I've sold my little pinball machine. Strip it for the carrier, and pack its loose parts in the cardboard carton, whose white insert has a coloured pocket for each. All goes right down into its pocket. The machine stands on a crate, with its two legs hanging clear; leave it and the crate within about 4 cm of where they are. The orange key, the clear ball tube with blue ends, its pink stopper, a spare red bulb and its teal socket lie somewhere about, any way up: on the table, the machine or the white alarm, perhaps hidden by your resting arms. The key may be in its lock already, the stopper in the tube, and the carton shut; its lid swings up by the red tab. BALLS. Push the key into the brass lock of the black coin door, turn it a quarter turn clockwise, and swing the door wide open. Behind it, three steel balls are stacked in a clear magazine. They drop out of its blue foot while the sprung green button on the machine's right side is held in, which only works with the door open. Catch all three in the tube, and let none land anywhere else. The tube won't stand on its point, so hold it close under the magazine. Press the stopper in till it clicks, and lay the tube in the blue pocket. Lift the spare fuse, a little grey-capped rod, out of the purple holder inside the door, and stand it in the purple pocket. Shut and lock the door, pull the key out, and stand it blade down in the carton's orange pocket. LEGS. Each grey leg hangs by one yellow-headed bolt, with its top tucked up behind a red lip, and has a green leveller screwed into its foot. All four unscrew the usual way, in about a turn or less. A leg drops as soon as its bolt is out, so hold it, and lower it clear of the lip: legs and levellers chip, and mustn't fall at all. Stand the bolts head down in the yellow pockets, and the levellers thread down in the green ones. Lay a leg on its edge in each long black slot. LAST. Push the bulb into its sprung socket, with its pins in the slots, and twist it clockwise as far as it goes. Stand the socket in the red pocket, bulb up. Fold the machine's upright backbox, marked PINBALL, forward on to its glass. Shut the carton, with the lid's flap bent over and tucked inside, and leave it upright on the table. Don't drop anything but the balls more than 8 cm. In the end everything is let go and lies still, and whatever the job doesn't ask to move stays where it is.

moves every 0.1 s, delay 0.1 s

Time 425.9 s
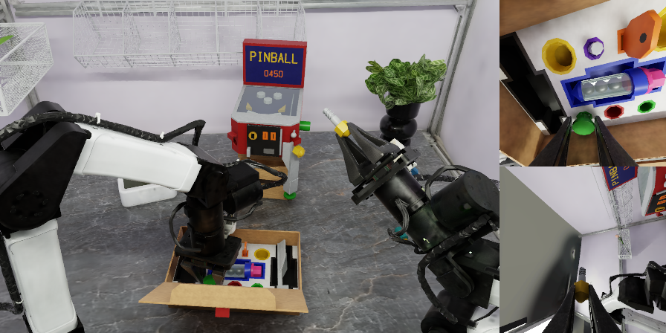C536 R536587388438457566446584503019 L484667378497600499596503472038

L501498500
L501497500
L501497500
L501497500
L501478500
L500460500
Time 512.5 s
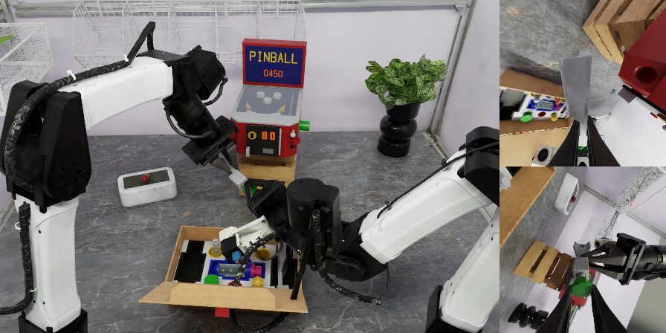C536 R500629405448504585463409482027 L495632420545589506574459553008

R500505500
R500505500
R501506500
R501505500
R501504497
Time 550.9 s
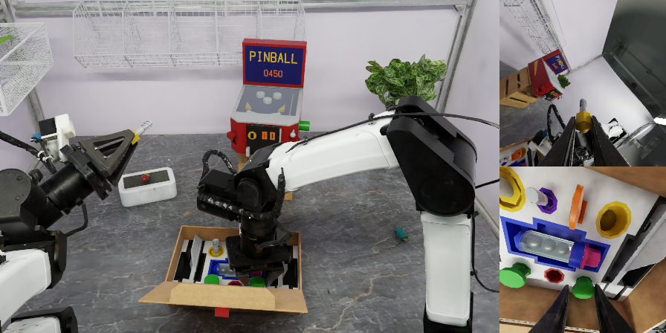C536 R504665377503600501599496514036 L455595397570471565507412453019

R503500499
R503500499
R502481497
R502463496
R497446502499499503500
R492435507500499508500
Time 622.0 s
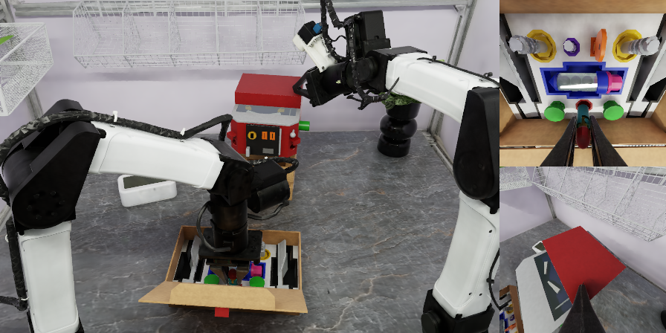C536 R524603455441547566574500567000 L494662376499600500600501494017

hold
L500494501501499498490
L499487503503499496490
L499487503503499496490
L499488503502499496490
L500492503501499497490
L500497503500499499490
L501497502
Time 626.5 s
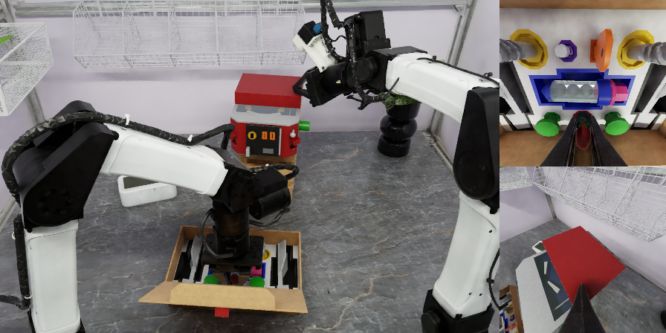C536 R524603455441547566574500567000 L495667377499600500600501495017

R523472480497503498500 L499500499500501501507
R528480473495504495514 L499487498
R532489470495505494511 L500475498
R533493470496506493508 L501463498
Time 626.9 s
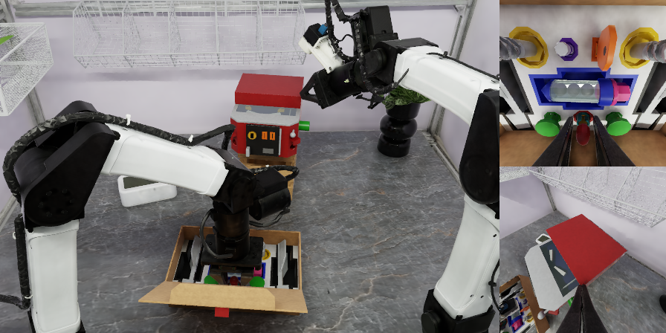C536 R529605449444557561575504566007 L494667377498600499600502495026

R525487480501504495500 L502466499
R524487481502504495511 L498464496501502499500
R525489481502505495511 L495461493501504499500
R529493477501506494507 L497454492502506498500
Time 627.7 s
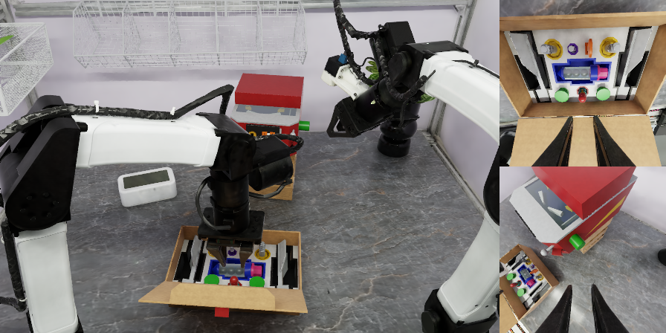C536 R543616430460577549581505558031 L494650376498600499599502490026

R523490486504504495500 L496469486504514496500
R523491486503504495513 L496467487504514495492
R524493485503505494513 L495467487504515495492
R528497481501506493508 L495465484504518495500
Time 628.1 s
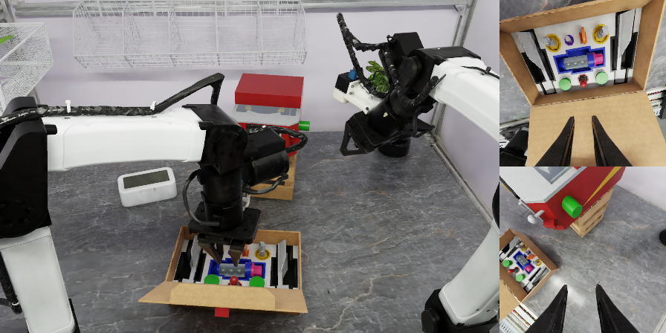C536 R550621422468584543583503555043 L493644371500600501597500477021

R521492487503504495500 L496469487504514495500
R522492488503504495513 L496470487504515495500
R523496487502504494513 L495471486504516496500
R528501481500505493507 L494468484504518495500
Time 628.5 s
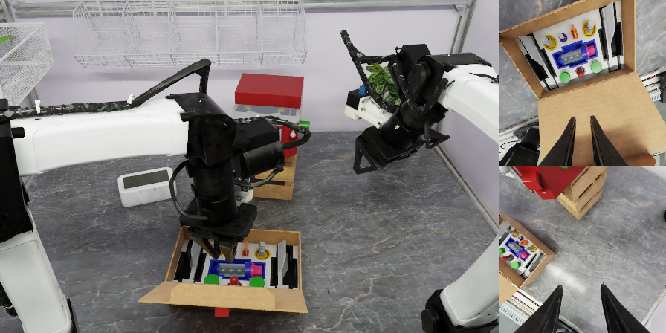C536 R557626414476590536586502551056 L491637367503600503593498464019

R521496488503504494500 L496472487504514495500
R513489499507502497500 L494471485505517494500
R506483508509501499500 L492470481505521494500
R503482512510501500500 L491468476506525493500
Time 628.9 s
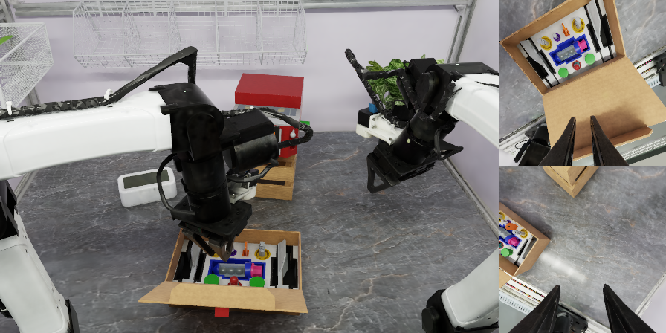C536 R562630407483594530587500549060 L490631363506600504587497450019

R503481513511501501500 L490467475506527492500
R502481514511501501500 L491470476506527492491
R501481514511501502500 L491474478506526493491
R500484512509500501500 L492479477506526493500
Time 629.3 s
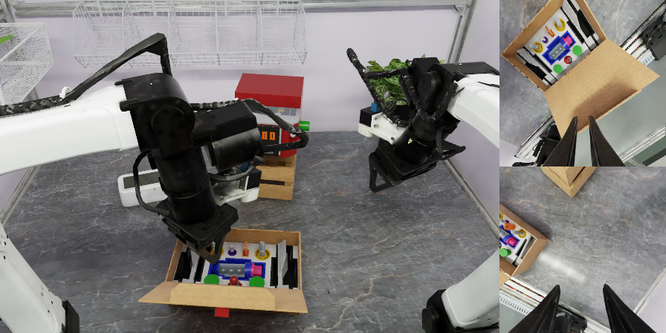C536 R563629407484593532588498548060 L487624355513599506572495430012

R499488510507500501500 L492481476506527493500
R499493506504500501500 L491484476506527492500
R499497503 L490489475506528493500
L490496475506528493500
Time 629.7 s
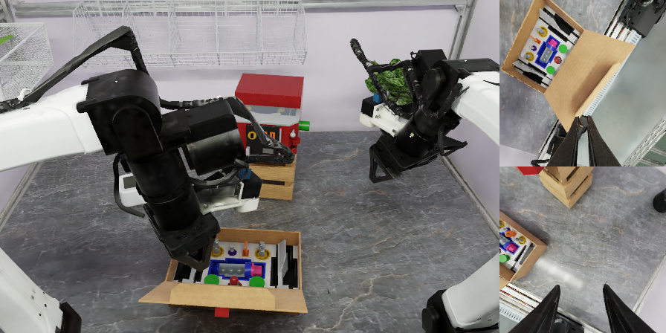C536 R563626410484591539588496548060 L484620348519598506551495414009

L491499475505528493500
L493501478505526493500
L497500481505523491500
L501499484504520491500
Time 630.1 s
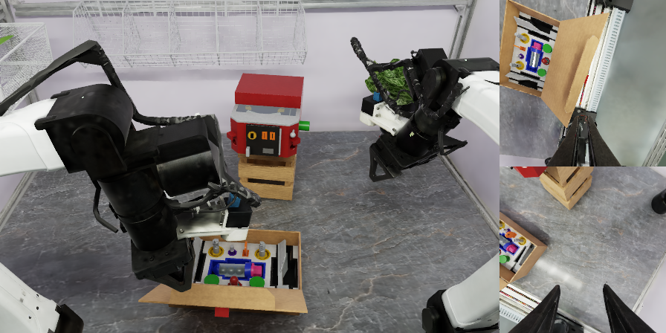C536 R563625410483591539588495548060 L479621340523597504526498404009

L503497490503513492500
L505496492502511492491
L505497492502510493491
L503498490502511493500
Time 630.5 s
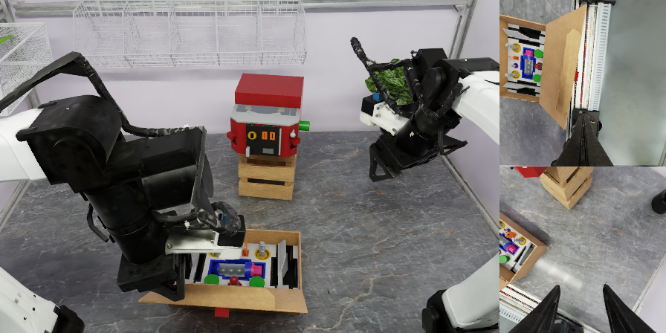C536 R563625410483591539588495548060 L477623337525597502513499401000

L503497490502511492500
L503497490502511492500
L503496491502510492500
L504495494502507493500
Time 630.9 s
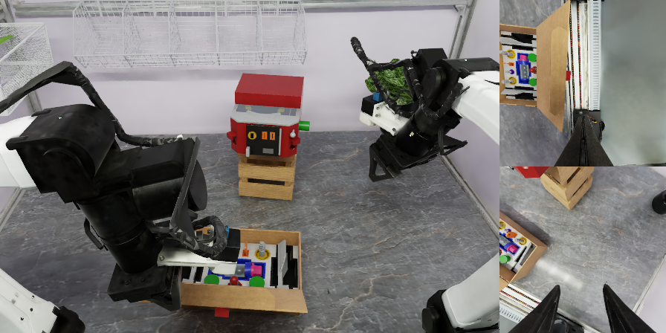C536 R563625410483590539588496548060 L476624333527596501502500400000

L505495497501504493500
L506494499501502494500
L506494499501502494500
L506494499501502494500
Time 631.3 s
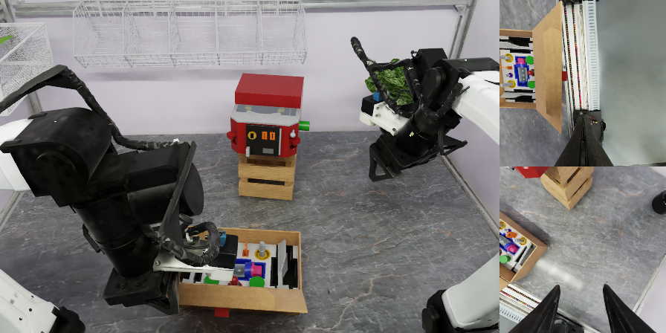C536 R563625410483590539588496548060 L476624333528596500500500400000

L506494499500502494500
L505495499500502495500
L503496500500501497500
L502499500
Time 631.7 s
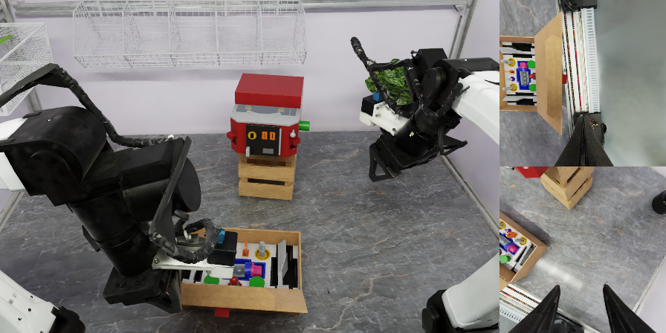C536 R563625410483590539588496548060 L477623333532595500498501400000

hold
hold
hold
hold
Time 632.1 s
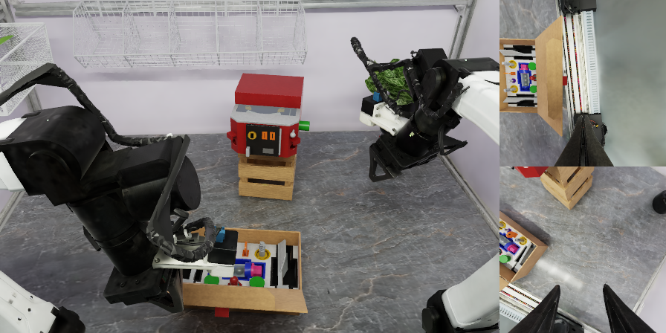C536 R563625410483591539588496548060 L478622333533594500498501400000

L501503510
L502507519500499500500
L501506517
L501506514
L502504511499503499500
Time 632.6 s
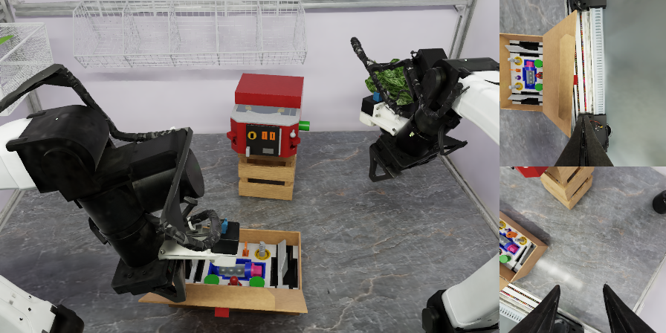C536 R563625410483591539588496548060 L478624338532595502500502400000

L503505513
L502504508
L502503505499503499500
L502504504
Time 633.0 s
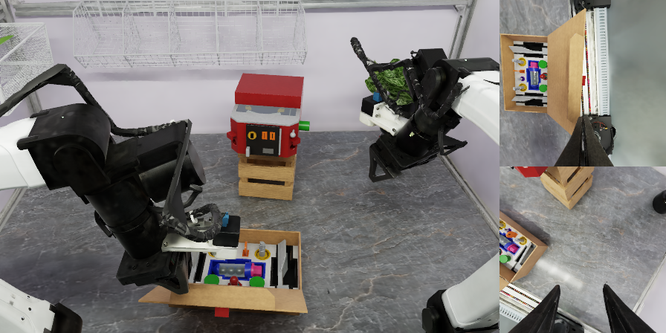C536 R563625410483591539588496548060 L478626342533594502500502400000

L502504506
L502504506
L503504506
L503504506
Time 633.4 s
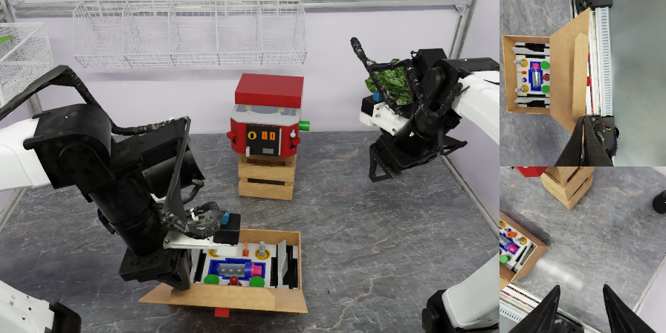C536 R563625410483591539588496548060 L478626345533594503499503400000

L502504503
L502503500
L501502498
L501501498
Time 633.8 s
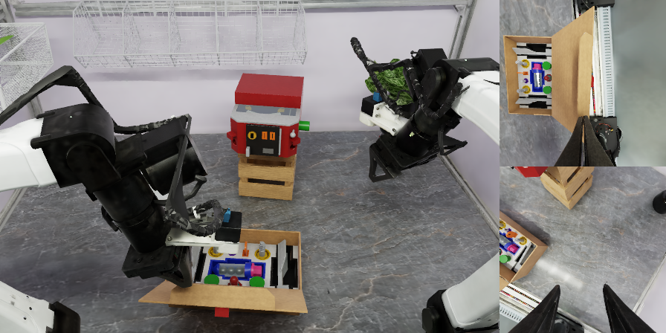C536 R563625410483591539588496548060 L479627346533594502499503400000

L501501498
L501501499
hold
hold
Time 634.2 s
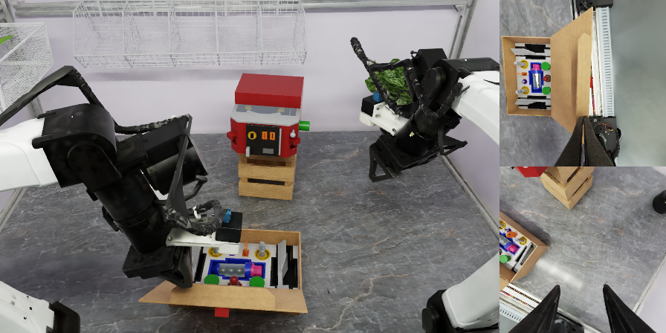C536 R563625410483591539588496548060 L479627346533594501498502400000

hold
L500503500499499502500
L500506502499498503500
L500506503499498503500
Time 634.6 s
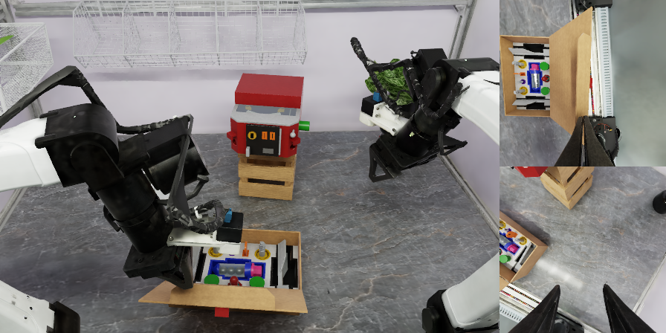C536 R563625410483591539588496548060 L479628346533595500498501400000

L499506504499498503500
L499506504499498504500
L499506503499498503500
L499507502499498504500
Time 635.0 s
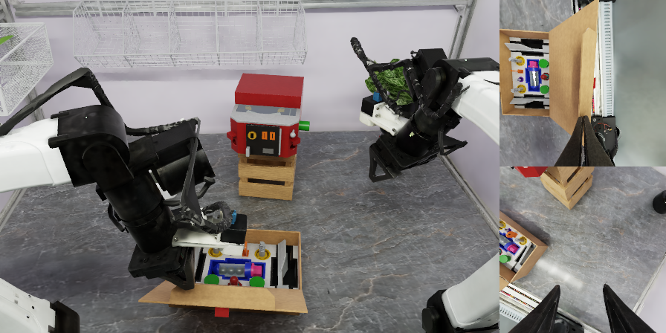C536 R563625410483591539588496548060 L479630347529596499500499400000

L499507503499498504500
L499506503499498504500
L499507504499498504500
L498507504499498504500
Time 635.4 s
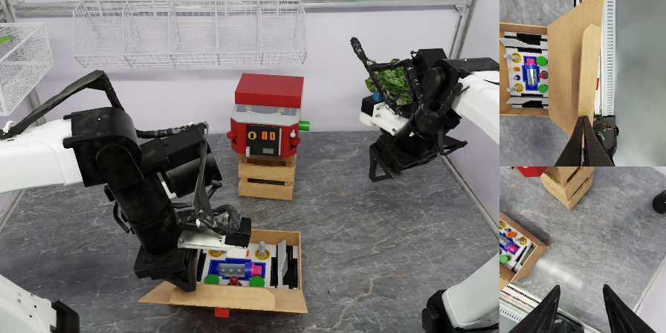C536 R563625410483591539588496548060 L479632348526597498502498400000

L498506503499498504500
L498505502500499503500
L498504503501499503500
L497503504502499502500
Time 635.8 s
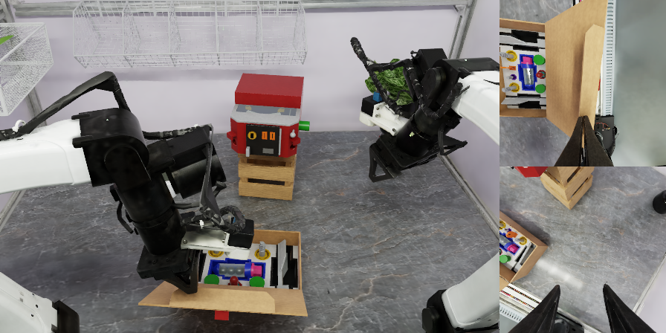C536 R563625410483591539588496548060 L480632347525597496502496400000

L497503504502499502500
L497503504502499502500
L497503504502499502500
L500500500500500500500
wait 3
L498491493503503495500
L496482485506505490500
L494486472505505491500
L495493461503503492500
L497510466500499497500
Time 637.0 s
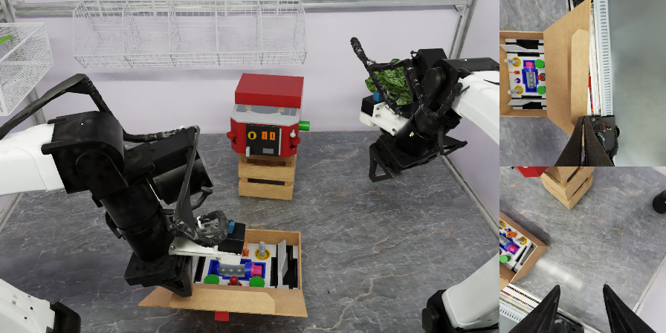C536 R563625410483591539588496548060 L478630342531595500496501400000

L500521475499496498500
L503525491499493498500
L506525501499493496500
L509509516499495494500
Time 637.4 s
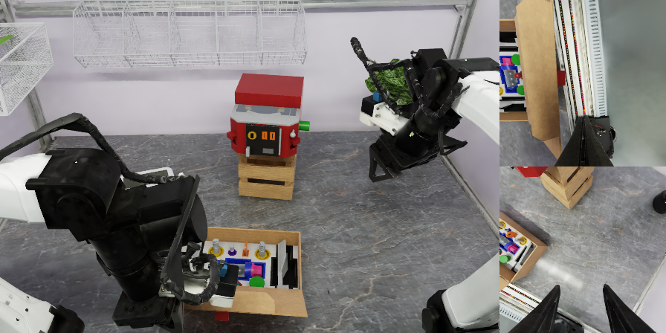C536 R563625410483591539588496548060 L475640335527596500496502400000

L512495528499496494500
L513477535500496494500
L512467532499499496500
L511465534501500498500
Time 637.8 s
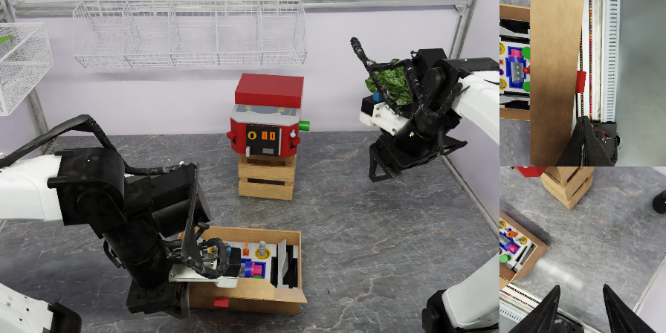C536 R563625410483591539588496548060 L477640345529596503506501400000

L506468533500500500500
L503479519
L502483519498502500500
L503485523498501500500
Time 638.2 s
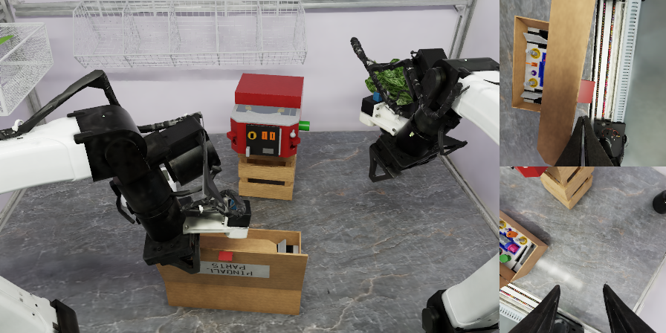C536 R563625410483591539588496548060 L480633357527596506511503401000

L504486520
L506488524498500499500
L506490526498499500500
L506490522
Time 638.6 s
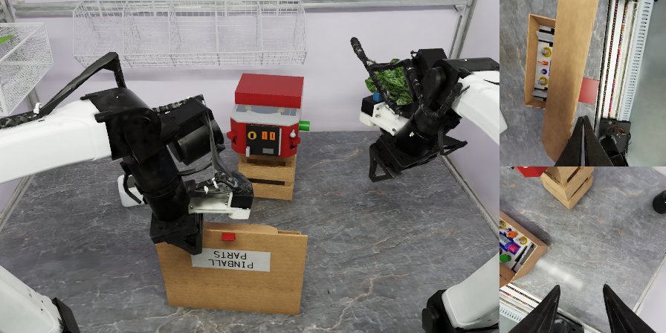C536 R563625410483591539588496548060 L480631367524597507515503401000

L507494524499498499500
L507497527499498499500
L507495524499498498500
L509501527499497498500
